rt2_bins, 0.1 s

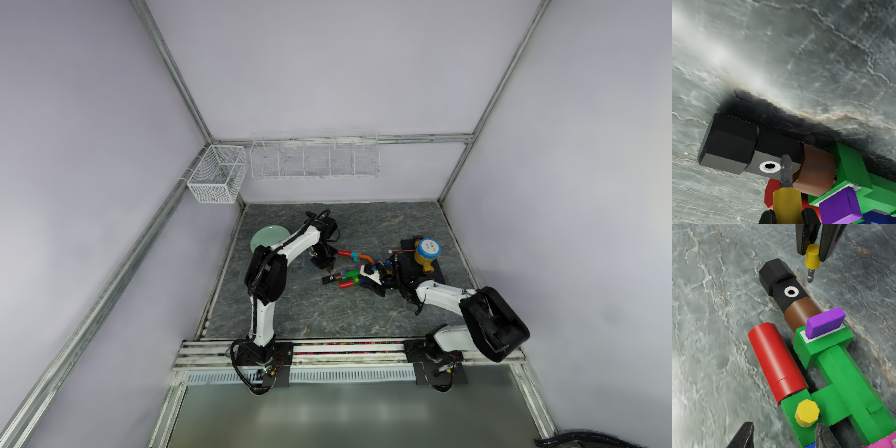R 237 -68 72, 23 82 -52, 97 -26 2, 29. L 296 68 74, -21 -23 -95, 71 -71 2, 12. Camera -108 38 889, 62 0 -78, -2 -100 -1

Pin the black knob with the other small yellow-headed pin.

0 128 128 128 128 128 128 173 128 128 127 128 128 128 255
